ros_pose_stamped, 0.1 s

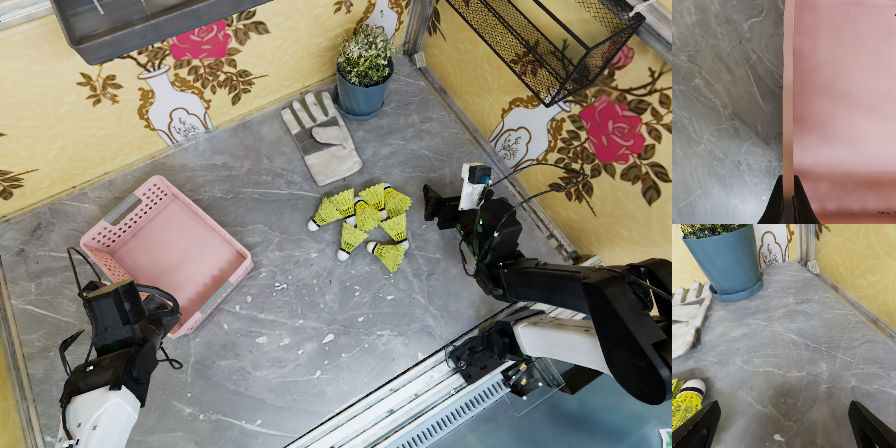R 325 -381 70, 89 -25 -38, -31 -94 -12, 92. L 373 271 74, 48 14 -86, 38 -92 6, 6. Camera 155 -3 754, 29 -17 -94, -48 -88 1
right_pose: {position: {x: 0.3251, y: -0.3814, z: 0.0696}, orientation: {x: 0.813, y: -0.164, z: 0.557, w: 0.041}}
right_gripper: {position: 0.0922}
left_pose: {position: {x: 0.3730, y: 0.2710, z: 0.0743}, orientation: {x: -0.946, y: -0.194, z: -0.261, w: 0.021}}
left_gripper: {position: 0.0056}

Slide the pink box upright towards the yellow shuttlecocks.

left_pose: {position: {x: 0.3356, y: 0.2441, z: 0.0791}, orientation: {x: -0.956, y: -0.120, z: -0.269, w: -0.009}}
left_gripper: {position: 0.0005}
